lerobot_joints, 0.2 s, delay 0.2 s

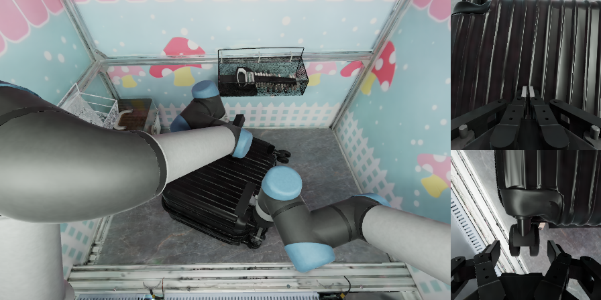R joints -163 -90 140 -141 -89 -48, 307 -63 215, 2 3 -100, 90 -44 1, 62. L joints -211 -59 96 -131 -108 78, 586 18 231, -10 -29 -95, -94 34 -1, 1. Camera 82 46 880, 63 -1 -78, -2 -100 -1
{"right_j1.pos": -163.4, "right_j2.pos": -90.0, "right_j3.pos": 139.6, "right_j4.pos": -141.2, "right_j5.pos": -88.6, "right_j6.pos": -47.6, "right_grip.pos": 73, "left_j1.pos": -210.9, "left_j2.pos": -59.0, "left_j3.pos": 95.9, "left_j4.pos": -131.0, "left_j5.pos": -107.5, "left_j6.pos": 78.3, "left_grip.pos": 2}

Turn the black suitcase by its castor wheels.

{"right_j1.pos": -163.5, "right_j2.pos": -81.7, "right_j3.pos": 142.5, "right_j4.pos": -152.5, "right_j5.pos": -88.6, "right_j6.pos": -47.8, "right_grip.pos": 83, "left_j1.pos": -210.9, "left_j2.pos": -59.0, "left_j3.pos": 95.9, "left_j4.pos": -131.0, "left_j5.pos": -107.5, "left_j6.pos": 78.3, "left_grip.pos": 0}
